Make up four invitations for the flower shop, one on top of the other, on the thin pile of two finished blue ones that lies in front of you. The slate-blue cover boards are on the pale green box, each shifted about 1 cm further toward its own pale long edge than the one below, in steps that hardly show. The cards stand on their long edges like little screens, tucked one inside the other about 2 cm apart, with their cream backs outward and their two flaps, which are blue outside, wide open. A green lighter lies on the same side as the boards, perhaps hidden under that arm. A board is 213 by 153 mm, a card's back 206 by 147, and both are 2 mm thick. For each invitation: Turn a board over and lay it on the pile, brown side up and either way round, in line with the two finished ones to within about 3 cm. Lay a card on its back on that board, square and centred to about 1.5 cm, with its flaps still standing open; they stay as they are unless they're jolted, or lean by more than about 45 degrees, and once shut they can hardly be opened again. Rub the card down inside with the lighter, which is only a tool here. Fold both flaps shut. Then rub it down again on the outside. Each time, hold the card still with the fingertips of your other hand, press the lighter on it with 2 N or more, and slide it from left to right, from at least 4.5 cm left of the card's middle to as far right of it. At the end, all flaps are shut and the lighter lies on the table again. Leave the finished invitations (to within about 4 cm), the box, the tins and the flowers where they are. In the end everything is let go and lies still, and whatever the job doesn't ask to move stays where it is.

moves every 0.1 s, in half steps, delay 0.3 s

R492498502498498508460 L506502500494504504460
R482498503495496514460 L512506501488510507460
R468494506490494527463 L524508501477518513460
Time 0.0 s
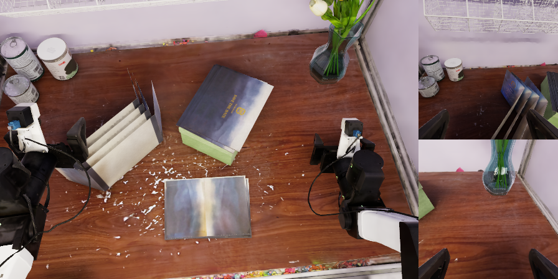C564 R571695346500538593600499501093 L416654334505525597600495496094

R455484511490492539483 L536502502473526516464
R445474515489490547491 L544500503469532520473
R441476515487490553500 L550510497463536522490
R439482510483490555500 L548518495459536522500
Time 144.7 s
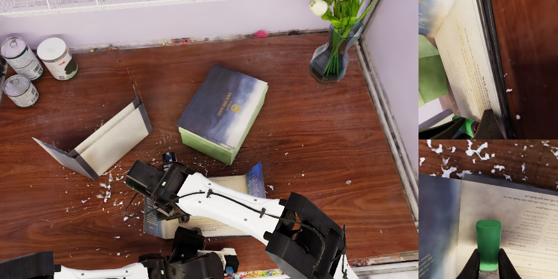C564 R475708303496599514597501522023 L485711290520569570481573434000

R594506498496500470490 L420574457473506542500
R592506497496498470490 L418574457473506542500
R594506498496498470490 L418574457473506542500
R594506500498498470490 L418574457473506542500
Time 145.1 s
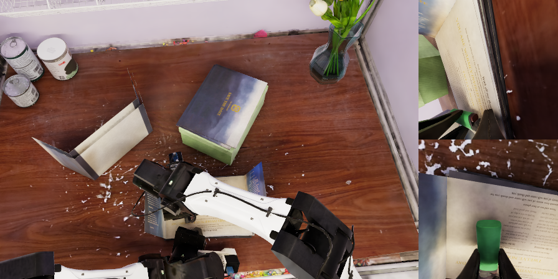C564 R479709303497599514598500522023 L486711290521569570481573434000

R594504500498500470490 L418574457473506542500
R594504500498500470490 L416574457473506542500
R592504499498500472490 L416574457473506542500
R592504499498498472490 L416574457473506544500
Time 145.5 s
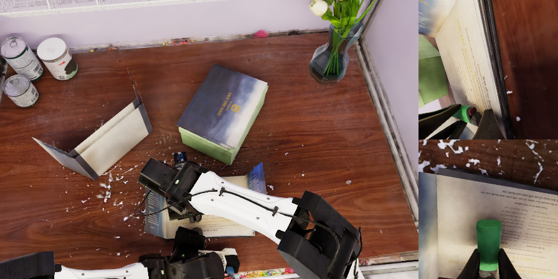C564 R482709303497599513598500522023 L486711290521569570481573434000

R592504499498498472490 L416574457473506544500
R590504499498498472490 L414574459473506544500
R590504499498498472490 L414574459473506544500
R590504499498498472490 L414574459473506544500
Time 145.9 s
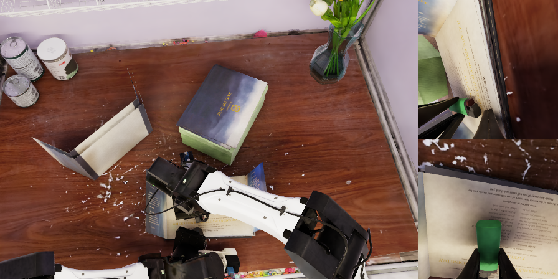C564 R486709304497599513598500521023 L486711290521569569481573434000

R590504499498498472490 L414574459475506545500
R590504499498500472490 L414574459475506545500
R590504499498500472490 L412574459475506545500
R590504499498500472490 L412574459475506545500
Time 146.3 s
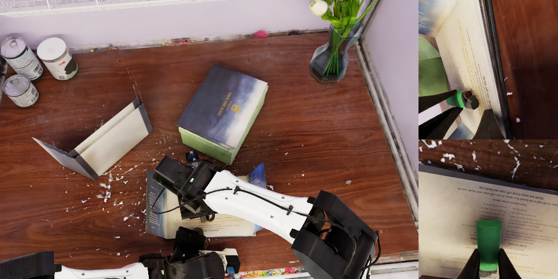C564 R489709304497599513598500522023 L486711290522569569481573434000

R590502499498498472490 L412574459475506545500
R590502499500498472490 L412572459475506545500
R590502499500498472490 L412572459475506545500
R588502499500498472490 L412572459475504545500
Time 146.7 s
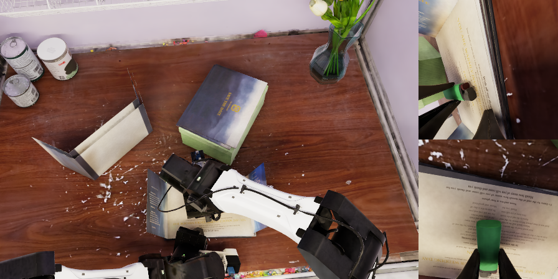C564 R492709304497599512598500521023 L486711290522569569481573434000

R588502499500498472490 L412572459475504545500
R586502499500498474490 L410574459475504547500
R588502499498500474490 L410574459475504547500
R586502499498500474490 L410574459475504547500
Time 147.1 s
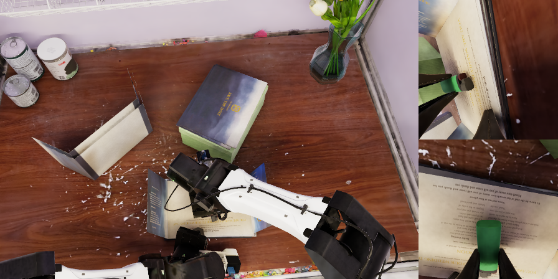C564 R495709304498599512598500522023 L487711290522569569481573434000

R586502497500498474490 L410574459475504547500
R586502497500498474490 L408574458475504547500
R586502497500498472490 L410574459475504547500
R584502497500498474490 L408574458475504547500
